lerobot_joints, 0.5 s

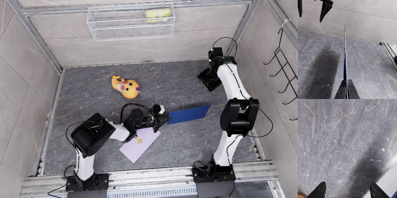R joints -3 112 104 -67 -2 54, 431 -323 161, 24 2 -97, -82 -53 -22, 62. L joints -47 114 43 63 34 -4, 260 -109 124, 15 -98 -12, -97 -17 17, 1. Camera -116 1 958, 51 -2 -86, -6 -100 -2
{"right_j1.pos": -3.0, "right_j2.pos": 112.1, "right_j3.pos": 103.6, "right_j4.pos": -67.1, "right_j5.pos": -1.7, "right_j6.pos": 53.9, "right_grip.pos": 69, "left_j1.pos": -46.7, "left_j2.pos": 114.3, "left_j3.pos": 43.0, "left_j4.pos": 62.6, "left_j5.pos": 34.2, "left_j6.pos": -4.3, "left_grip.pos": 1}

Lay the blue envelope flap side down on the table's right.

{"right_j1.pos": -2.9, "right_j2.pos": 111.4, "right_j3.pos": 103.4, "right_j4.pos": -65.1, "right_j5.pos": -0.5, "right_j6.pos": 51.5, "right_grip.pos": 69, "left_j1.pos": -49.4, "left_j2.pos": 127.9, "left_j3.pos": 61.9, "left_j4.pos": 52.6, "left_j5.pos": 39.7, "left_j6.pos": -70.5, "left_grip.pos": 0}
